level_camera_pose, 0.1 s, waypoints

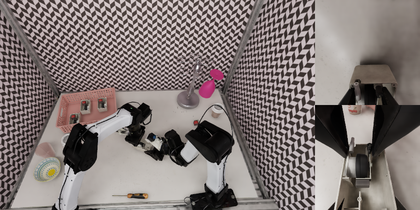R -46 852 431, -82 47 32, 36 -1 93, 56. L -107 820 447, 0 100 0, 36 0 93, 31. Camera 874, 0 76 65, 100 0 0
R488713358418547532536499593056 L473705362500600500536500593031

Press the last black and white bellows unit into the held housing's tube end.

R488714358419548532537500593015 L473705362500600500536500593040
